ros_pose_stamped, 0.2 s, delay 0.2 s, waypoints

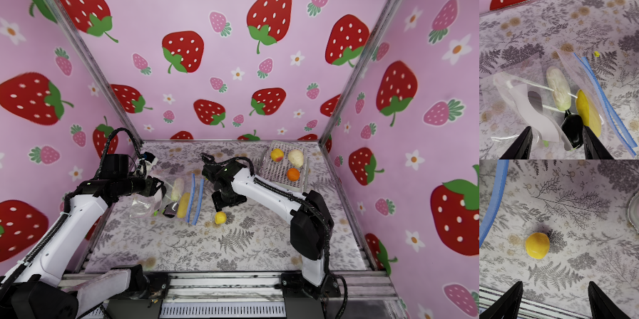R 259 -14 140, 10 6 -99, 36 -93 -2, 72. L 326 277 202, 59 -21 -78, -35 -94 -1, 50. Camera -51 -55 796, 64 0 -77, -1 -100 0
right_pose: {position: {x: 0.2589, y: -0.0137, z: 0.1400}, orientation: {x: -0.981, y: -0.184, z: -0.057, w: 0.019}}
right_gripper: {position: 0.0718}
left_pose: {position: {x: 0.3261, y: 0.2768, z: 0.2015}, orientation: {x: 0.927, y: -0.167, z: 0.330, w: 0.056}}
left_gripper: {position: 0.0497}

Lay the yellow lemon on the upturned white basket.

right_pose: {position: {x: 0.2490, y: 0.0104, z: 0.1200}, orientation: {x: -0.983, y: -0.169, z: -0.063, w: 0.011}}
right_gripper: {position: 0.0714}
left_pose: {position: {x: 0.3266, y: 0.2768, z: 0.2025}, orientation: {x: 0.927, y: -0.167, z: 0.332, w: 0.054}}
